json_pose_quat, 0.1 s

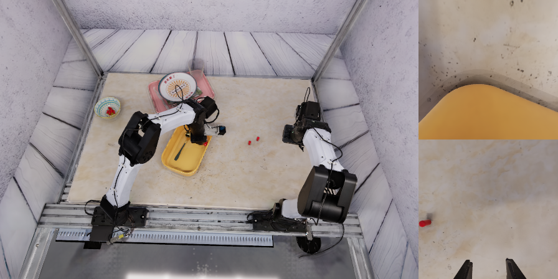R 316 -364 122, 41 -7 -91, -17 -99 0, 30. L 342 11 23, 2 -9 -100, -100 -8 -2, 21. Camera -165 -37 951, 48 1 -87, 3 -100 1
{"right": {"position": [0.316, -0.364, 0.122], "rotation": [0.019, 0.974, -0.085, 0.211], "gripper": 0.030}, "left": {"position": [0.342, 0.011, 0.023], "rotation": [0.024, 0.734, -0.678, 0.039], "gripper": 0.021}}

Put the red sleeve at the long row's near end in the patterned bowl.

{"right": {"rotation": [0.019, 0.973, -0.084, 0.212]}, "left": {"position": [0.341, 0.012, 0.017], "rotation": [0.024, 0.734, -0.678, 0.032]}}
